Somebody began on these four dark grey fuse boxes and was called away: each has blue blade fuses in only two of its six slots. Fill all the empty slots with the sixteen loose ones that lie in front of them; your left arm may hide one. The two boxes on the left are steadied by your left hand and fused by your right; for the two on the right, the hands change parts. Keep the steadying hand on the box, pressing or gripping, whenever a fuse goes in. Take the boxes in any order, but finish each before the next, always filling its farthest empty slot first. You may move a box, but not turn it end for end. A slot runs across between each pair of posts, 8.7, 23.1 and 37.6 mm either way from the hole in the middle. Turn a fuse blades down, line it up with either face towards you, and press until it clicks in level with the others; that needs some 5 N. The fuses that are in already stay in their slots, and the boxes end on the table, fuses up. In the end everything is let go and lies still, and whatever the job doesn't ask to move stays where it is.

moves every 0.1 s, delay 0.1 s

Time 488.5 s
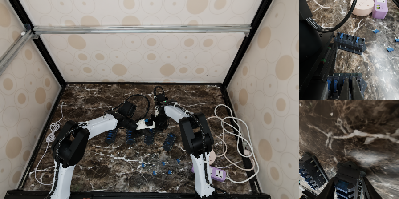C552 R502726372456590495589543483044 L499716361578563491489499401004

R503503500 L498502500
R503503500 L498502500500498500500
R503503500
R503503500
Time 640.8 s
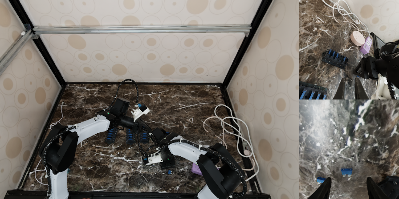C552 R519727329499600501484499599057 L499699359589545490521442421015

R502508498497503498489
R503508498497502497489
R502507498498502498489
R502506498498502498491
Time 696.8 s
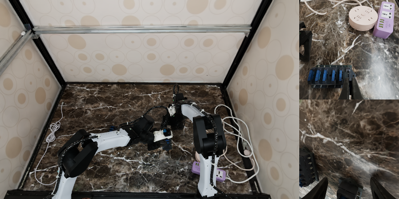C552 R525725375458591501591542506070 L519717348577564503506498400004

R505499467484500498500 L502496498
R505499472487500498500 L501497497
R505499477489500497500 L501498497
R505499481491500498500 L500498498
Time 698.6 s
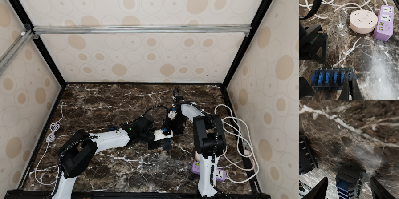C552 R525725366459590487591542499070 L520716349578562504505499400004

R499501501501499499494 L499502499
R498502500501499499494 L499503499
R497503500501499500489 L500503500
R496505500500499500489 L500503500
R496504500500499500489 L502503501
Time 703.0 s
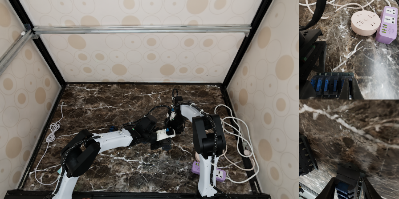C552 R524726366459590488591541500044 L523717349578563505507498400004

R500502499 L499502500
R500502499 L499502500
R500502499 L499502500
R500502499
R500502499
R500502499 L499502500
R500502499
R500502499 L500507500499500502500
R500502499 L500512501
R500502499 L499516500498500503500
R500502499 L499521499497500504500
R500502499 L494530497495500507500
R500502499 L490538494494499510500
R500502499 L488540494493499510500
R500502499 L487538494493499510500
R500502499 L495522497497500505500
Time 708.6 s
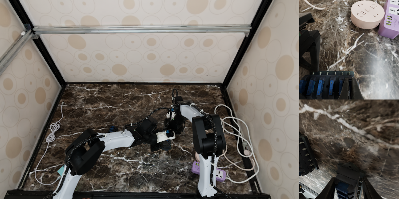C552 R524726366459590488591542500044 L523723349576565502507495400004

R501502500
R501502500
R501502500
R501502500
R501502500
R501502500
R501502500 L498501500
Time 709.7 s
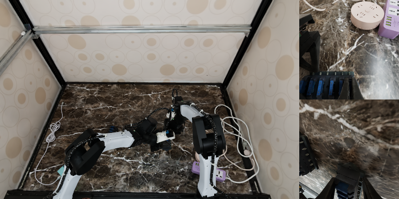C552 R524726366459590488591542501044 L523723349577564503507496400004

R501502500 L498501500500499501514
R501502500 L498501500500499501506
R501502500
R501502500 L498500502
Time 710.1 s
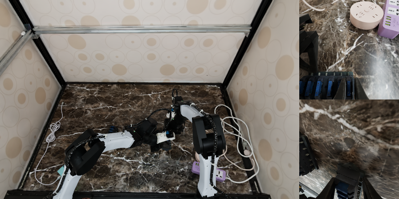C552 R524726366459590488591542501044 L523723349577564503507497400012

R501502500
R501502500
R501502500
R501502500 L499498500
R501502500 L500497500
R501502500 L501491500501501499500
R501502500 L502486500501501498500
R501502499 L497478499502501497500
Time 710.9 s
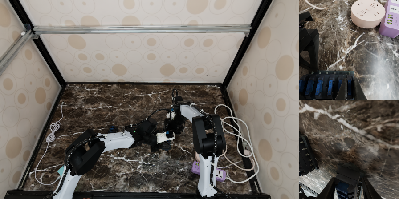C552 R524726366459590488591542501044 L522724349576565504508497400010

R501502500 L494470498503501495500
R501502500 L482462494504501494500
R502502500 L474457490504503492500
R502502501 L467459488504504492500
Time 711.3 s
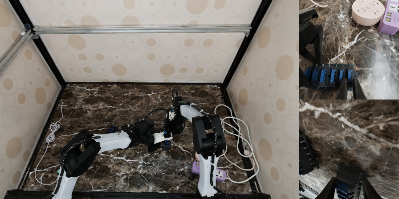C552 R524726366458590487591542501044 L517721347574567506510498401010

R502502501 L467462491505504491500
R502502501 L474470494505504491500
R502502501 L483476495505505492500
R502502501 L497479498505505492500
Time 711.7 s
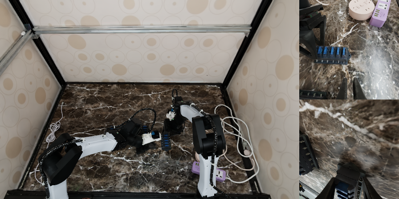C552 R524726366458590487591542501044 L504715344575566507511497401010

R502502501 L504480500505505492500
R502502500 L508480502505505492500
R501502500 L508480503505504491500
R501501500 L508479503505504491500
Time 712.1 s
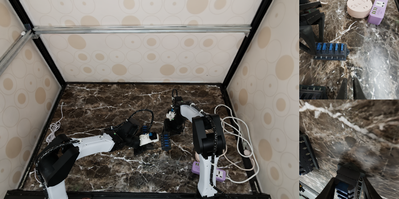C552 R524726366458590487591542501044 L502715343575566506510498401010

L508479503504504492500
L508480504505503492500
L507484504504502494500
L506489504503501496500
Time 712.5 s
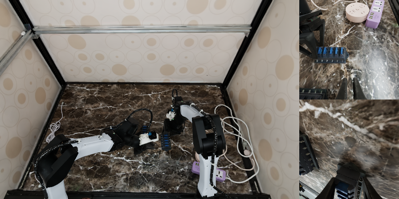C552 R524726366458590487591542501044 L503712343578562505508499400010

L503495503
L501498502
L501498502
L501499502
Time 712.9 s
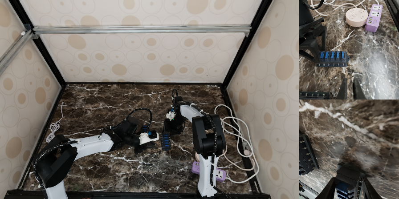C552 R524726366458590487591542501044 L504711343580560506507501400010

L501499502
L501499502
hold
hold
L499502500
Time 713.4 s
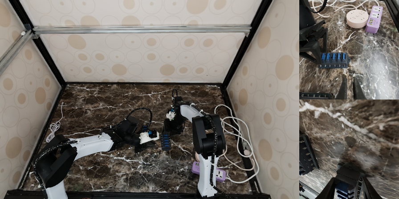C552 R524726366458590487591542501044 L504710344580559506507501400010

L499503500
L499503500
R501501500500500499527 L499502500
R501501500500500499527 L499503500
R500500500500500501517 L499502500
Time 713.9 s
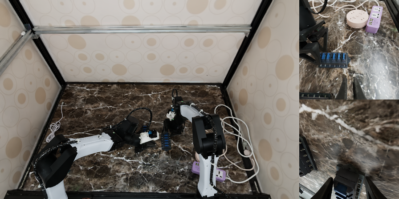C552 R524726366459591488591541501061 L504710344580559506507501400010

L499502500
L499502500
R499499498 L499502500
R500496499 L497502500
R501492499 L495502499499498501500
R503483501 L485500498499494502500
R504474502 L475499497498491503500
R506464503 L461496494497486504500
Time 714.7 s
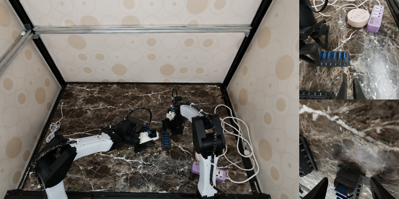C552 R524726366460591488591540501070 L503710344579560508509501400010

R506453504 L454495495496482504500
R505447504 L449496494496479505500
R504445501500500503500 L448499494495478505500
R504446496502499503500 L447501494494478506500
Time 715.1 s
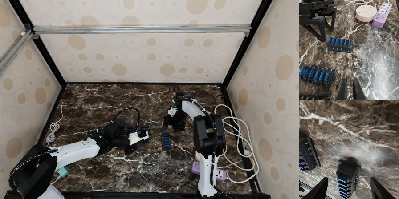C552 R527720369462592488592538501070 L489706342576562520525501403010

R504449492503498503500 L446503494493478506500
R506454484509496503500 L445504493493477506500
R506453480516494503500 L444506491492477506500
R507454475523492502500 L444507490492477506500
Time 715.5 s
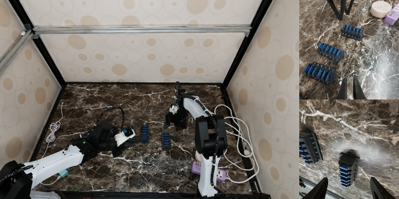C552 R529714367464592487593537502070 L473702341568565534545501411010

R507457477528491502500 L445508491491477506500
R506463480530490501500 L445510490491478506500
R506466483532489500500 L444511489490478506500
R505467485532489499500 L444512488490478506500
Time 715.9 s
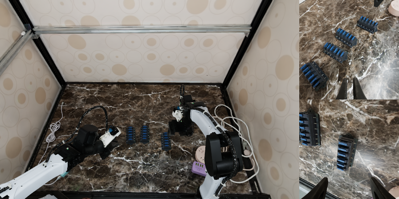C552 R533708355466594501593533516070 L457699340557568547564500423010

R505467485533489499500 L444512487490478506500
R505467486533490499500 L445512486490478506500
R504468485533490499500 L445513485489478506500
R503468485532490498500 L446513485489479505500
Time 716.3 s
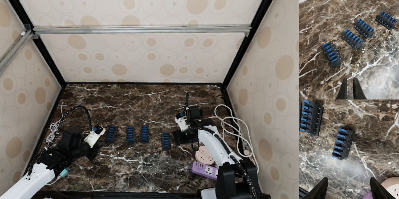C552 R538705346469593522592523531070 L441696339543571556579500439010

R503468485532490497500 L447513485489479505500
R502470487529491498500 L454512486490482504500
R502471490527493498500 L461510487491485503500
R499475496520494500500 L475509490493490502500
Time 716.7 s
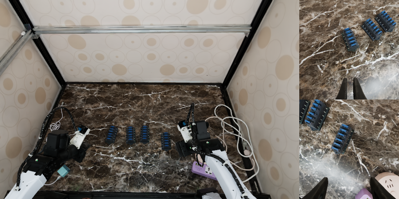C552 R541702338472587541590509542070 L424696336528575560591499458010

R497477500516495501500 L485507493495494502500
R495479504512496502500 L495504495496498501500
R494481504510497503500 L497503497
R494481505509497503500 L498502499
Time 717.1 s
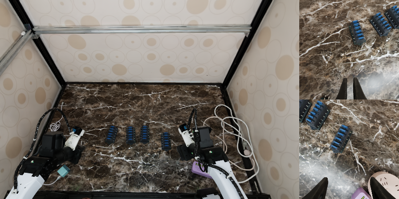C552 R542701337473584548590503544070 L420697334523578558594498465010

R493480505509497503500
R493480505509497504500
R493480505509497504500
R494482504508498504500
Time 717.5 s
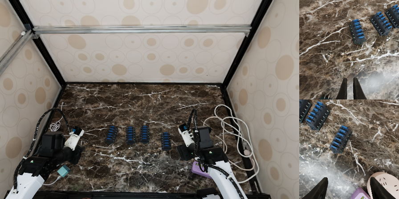C552 R542700337473583549589502545070 L419697334523579557594498465010

R494487503505498503500
R495492502503498503500
R497495502
R498495502
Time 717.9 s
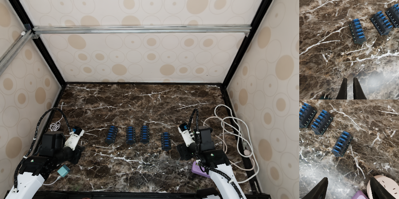C552 R541698337470580553588502547070 L419698334523579557594498466010

R499496501
R500497501
R501497502
R501497502
R501498501
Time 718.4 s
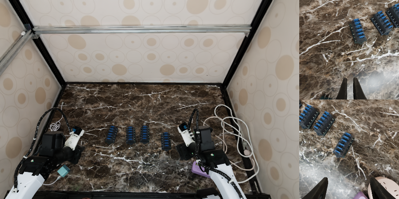C552 R540697337469579553588503548070 L419698334522579557594498466010

hold
hold
hold
hold
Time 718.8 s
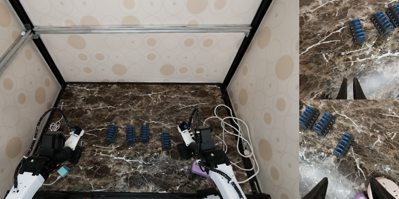C552 R540697338469579553588503548070 L419698334522579557594498466010

hold
hold
hold
hold
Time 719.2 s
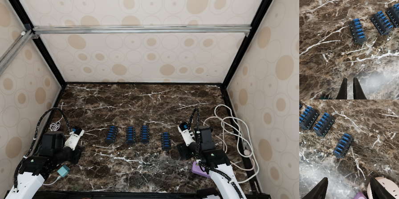C552 R540697338469579553588503548070 L419698334522579557594498466010

hold
hold
hold
hold
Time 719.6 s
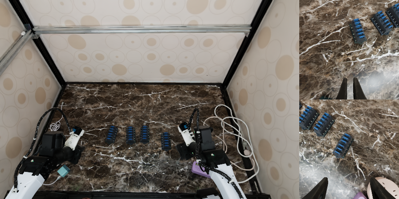C552 R540697338469579553588503548070 L419698334522579557594498466010

done
